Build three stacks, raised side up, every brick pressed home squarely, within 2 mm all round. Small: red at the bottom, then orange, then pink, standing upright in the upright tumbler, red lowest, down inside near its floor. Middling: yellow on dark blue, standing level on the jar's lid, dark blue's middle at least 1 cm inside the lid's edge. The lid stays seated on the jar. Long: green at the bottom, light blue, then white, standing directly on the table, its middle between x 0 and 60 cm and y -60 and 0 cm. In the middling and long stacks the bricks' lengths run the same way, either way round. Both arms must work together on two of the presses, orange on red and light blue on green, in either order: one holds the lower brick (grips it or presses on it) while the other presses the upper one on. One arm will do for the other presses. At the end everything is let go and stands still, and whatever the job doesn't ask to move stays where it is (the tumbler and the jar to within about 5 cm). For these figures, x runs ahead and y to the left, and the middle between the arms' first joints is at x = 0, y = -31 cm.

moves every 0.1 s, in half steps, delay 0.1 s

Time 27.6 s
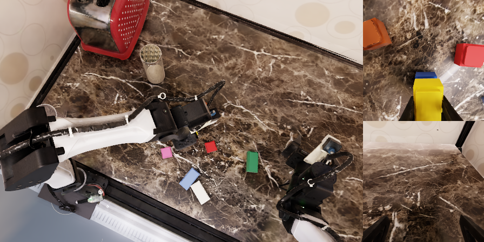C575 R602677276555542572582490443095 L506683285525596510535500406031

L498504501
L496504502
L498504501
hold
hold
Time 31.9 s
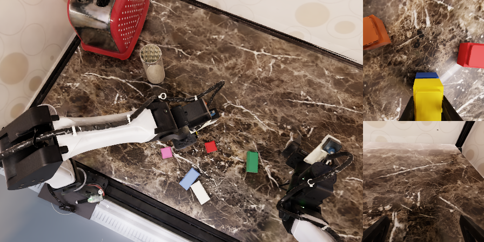C575 R602677276555542572582490443095 L505686286524597509535500406031

L432568472488500532490
L432566472488500532490
L432566472488500532490
L432566472488500532490
L454546482492500521490
L476524491496500511490
L489512496498500505490
L503500501502500499490
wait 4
L490486498500500504490
L480472496497500508490
L461432502495502513490
L448392511493502514490
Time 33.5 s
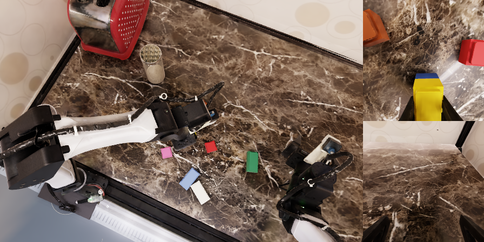C575 R602677276555542572582490443095 L503685285519598508535501406031

L441356530493502510490
L435338535494502505490
L433338540494502501490
L433350540493504499490
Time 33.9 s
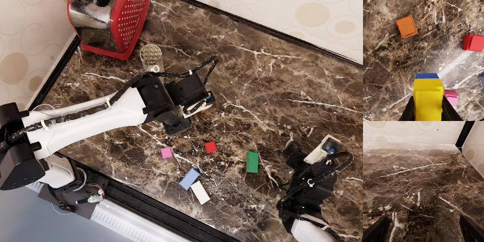C575 R602677276555542572582490443095 L497664295517598509537502407031

L433364551494506496490
L435374563497508493490
L432398582498508492490
L431426594498508492490
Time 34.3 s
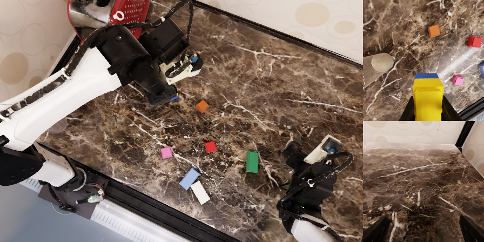C575 R602677276555542572582490443095 L488643311521597512540503408031

L427468598497506495490
L427490598497506495490
L438500580497506495490
L454500568498506492490
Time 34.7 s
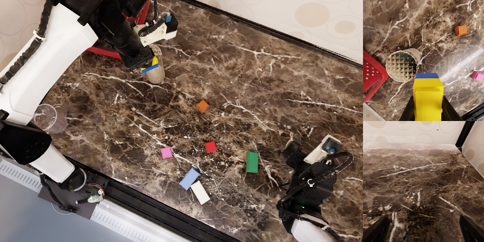C575 R602677276555542572582490443095 L474641330520597512544502410031

L477498540498506492490
L488494521498506492490
L500488504498506492490
L507482497500506491490
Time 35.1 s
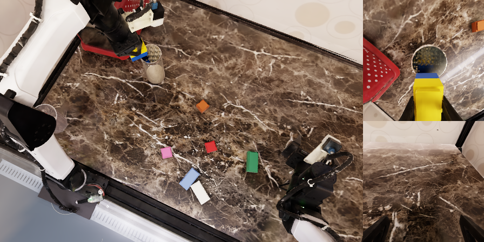C575 R602677276555542572582490443095 L469644337519597511544502410031

L510482493500504491490
L510482493500502491490
L510482493500502491490
L510482493500502491490
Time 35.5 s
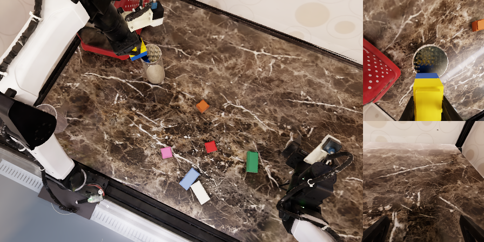C575 R602677276555542572582490443095 L469644337520597511543501410031

L508482494501502493490
L506484495
L502488495
L500492496
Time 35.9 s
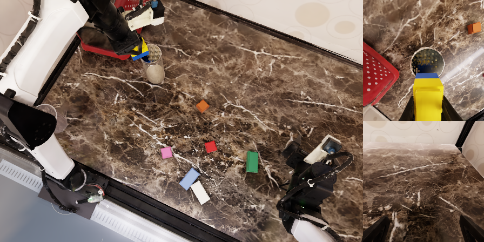C575 R602677276555542572582490443095 L470643337523597510542500409031

L498492496
L498492496
L499492498
L499494498
hold
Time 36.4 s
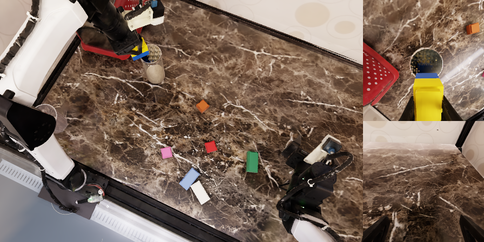C575 R602677276555542572582490443095 L470642336523597511542500409031

hold
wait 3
L519504513502498499490
L539508526504498498490
L547522531
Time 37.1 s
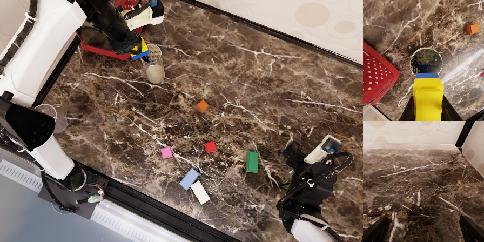C575 R602677276555542572582490443095 L471640337524596513542501409031

L552544531
L533560518493498503490
L516558510492498506490
L505546506492496506490
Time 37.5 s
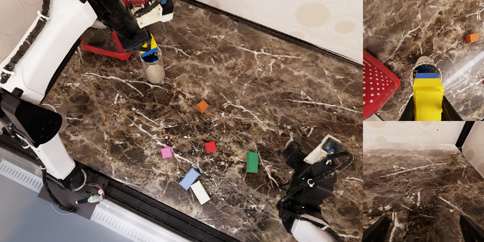C575 R602677276555542572582490443095 L476643339526596513541502409031

L504538505494496505490
L505532506495496504490
L505532506495498504490
L505532506495498504490
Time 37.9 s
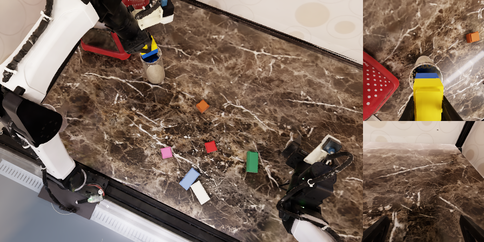C575 R602677276555542572582490443095 L476644339525596513541501409031

L505530506495498504490
L505528506495498504490
L503524505495498504490
L501514502
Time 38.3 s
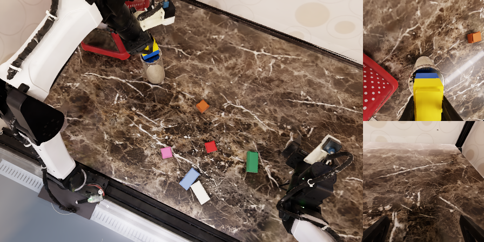C575 R602677276555542572582490443095 L477647339524596511542500409031

hold
hold
hold
hold
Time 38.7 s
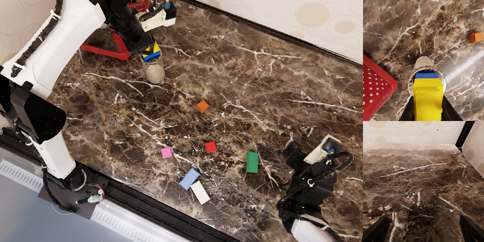C575 R602677276555542572582490443095 L477648340523597511542500409031

L497498499500500500516
L497498499500500500516
L497498499500500500515
L500498500
hold
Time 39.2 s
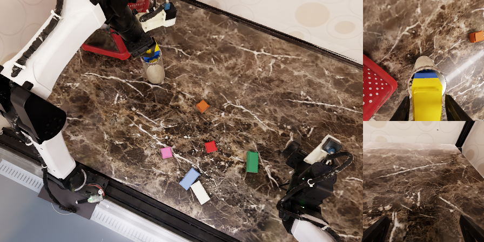C575 R602677276555542572582490443095 L477648339523597510542500409046

hold
R469544472474490514481 L486488489498502501500
R439590445446480527481 L473478480496502502500
R404580432435466535489 L450448479504504498500
R379556429435454537500 L434416482513508494500
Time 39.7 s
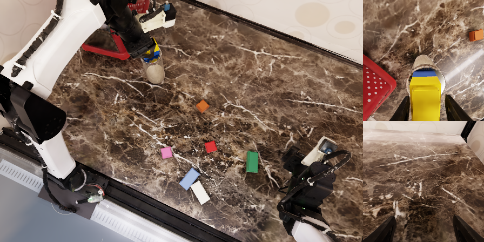C575 R596684271547557567586488450076 L476648338522597509542499409046

R365520437439446535500 L438436461517508490500
R362500445442442531500 L458474434519508489500
R361500443438440527500 L488532398507512492500
R361506434433440522500 L513558395504516494500
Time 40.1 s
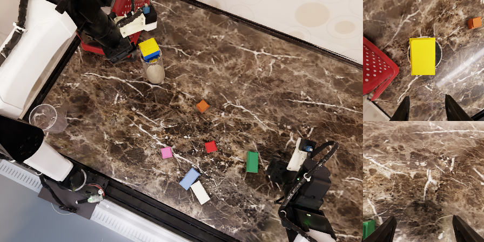C575 R577681267521576562597492477076 L465645327523596513541502409046

R365508428430442515500 L525558411502514495500
R371504427430442511500 L524550427502512495500
R376504428428444502500 L516526455504506494500
R381506425426444497500 L511512471505502496500
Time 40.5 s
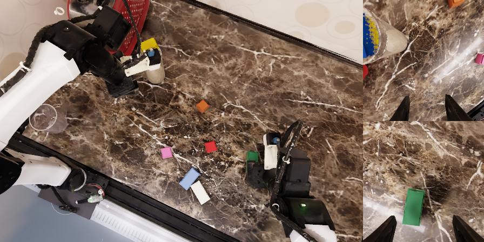C575 R556679263501591542599495510076 L467656311522597506532499405046

R384504422425444491500 L508496489505500496500
R391500423424446484500 L506492499505500496500
R398496422425446477500 L504488503505500496500
R401492420427446470500 L501488502505500496500
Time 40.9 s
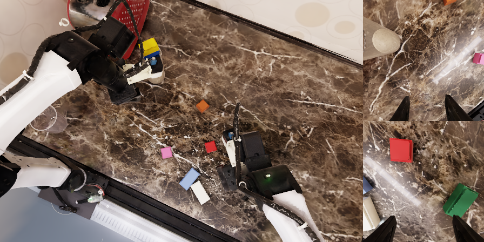C575 R535678258497599511591498542076 L468657310523597507532499405046

R405490429436448466500 L501488502
R407488437441448463500 L501490502
R422490450453456465500 L500490500
R434494462462462467500 L500494500
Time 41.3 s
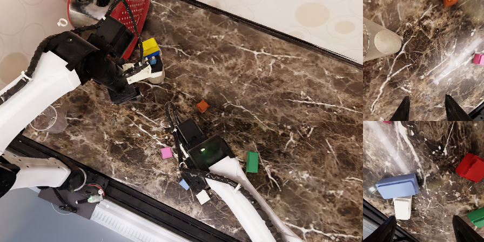C575 R516678256508599492577499564076 L468657310524597508532500405046

R462496467473474475500
R481496474480482481500
R505494473483490483500
R513494476486494484500
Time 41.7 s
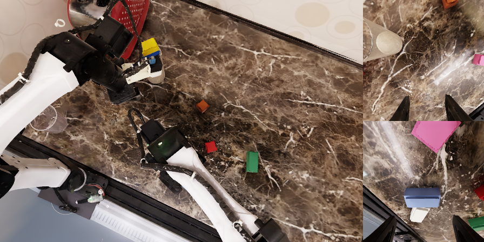C575 R504678255516598486567499574076 L468656310524597509532501405046

R519496474487496486500
R519498474487496486500
R518498476488496488500
R518498476488496488500
